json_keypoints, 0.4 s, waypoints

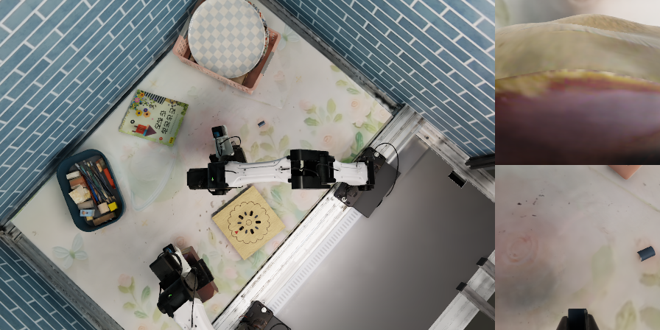R 386 -133 63, 31 -57 -76, -67 -70 25, 11. L 238 251 98, -2 1 -100, -34 -94 0, 74. Camera 239 -26 1283, 6 -7 -100, -80 -60 0
{"right": {"points": [348.6, -64.8, 154.6, 396.3, -122.2, 59.4, 375.3, -144.3, 67.3]}, "left": {"points": [240.2, 250.5, 217.8, 222.0, 206.9, 97.8, 254.3, 295.5, 97.9]}}

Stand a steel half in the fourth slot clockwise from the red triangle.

{"right": {"points": [313.0, -45.0, 161.2, 352.9, -95.8, 59.0, 346.8, -120.2, 72.8]}, "left": {"points": [240.3, 250.4, 218.0, 229.1, 225.8, 98.0, 247.6, 276.5, 98.0]}}
